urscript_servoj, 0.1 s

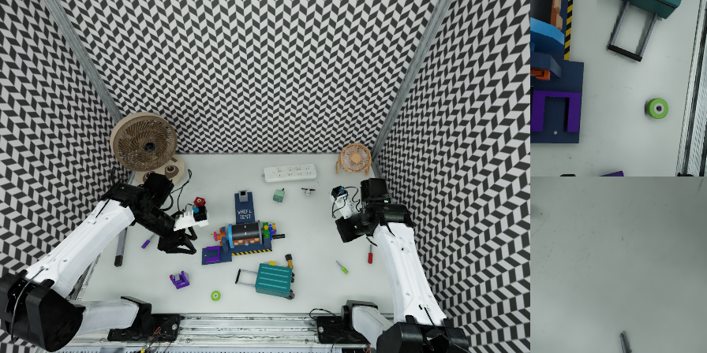R joints -6 64 59 -63 -13 -28, 248 -287 186, 38 18 -91, 43 -90 0, 0. L joints -16 75 67 -78 31 59, 187 161 200, -10 -53 -84, -96 -18 23, 45. Camera -114 -60 871, 64 1 -77, 1 -100 -1
servoj([-0.0964, 1.1134, 1.0380, -1.1012, -0.2287, -0.4849]) # right
rq_move(255) # right
servoj([-0.2808, 1.3156, 1.1685, -1.3584, 0.5495, 1.0223]) # left
rq_move(130) # left

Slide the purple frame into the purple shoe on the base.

servoj([-0.3716, 1.2466, 1.0412, -1.3103, 0.3326, 0.8874]) # left
rq_move(129) # left
